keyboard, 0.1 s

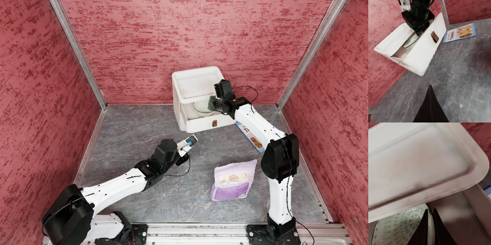R 160 663 670, -13 67 73, 98 22 -3, 12. L 9 678 439, 49 38 78, 63 47 -62, 0. Camera 879, 1 77 64, 100 -1 0

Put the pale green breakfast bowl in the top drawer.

R> f1 s1 z21
